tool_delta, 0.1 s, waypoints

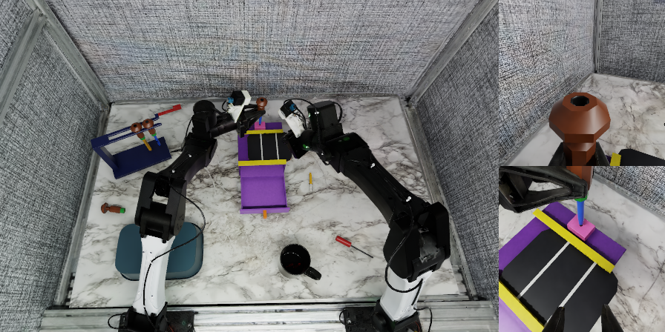R 112 757 466, -47 71 53, 76 0 66, 28. L 28 743 553, 91 2 42, 42 2 -91, 19. Camera 914, 0 90 44, 100 0 0

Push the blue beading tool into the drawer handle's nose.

R500500500500499500501 L531500499500499499481
